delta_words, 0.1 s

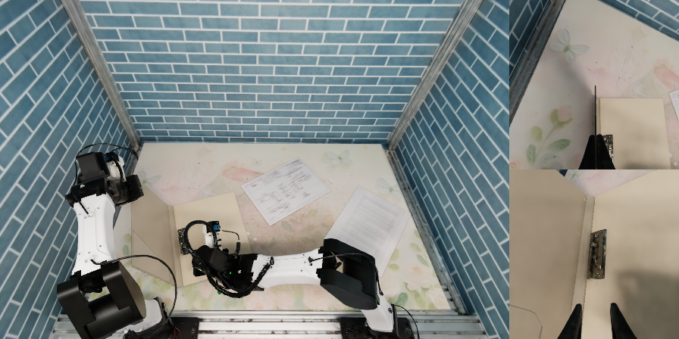R -160 809 330, -59 58 57, 81 48 34, 25. L -352 686 475, 4 78 62, 92 -27 27, 3. Camera 896, 1 78 63, 100 -1 0

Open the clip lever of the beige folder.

R left 7 down 24 away 1 tipaway 3 ccw 1 tipright 5 close 2 L right 12 down 12 near 3 tipnear 2 cw 3 tipright 4 close 3
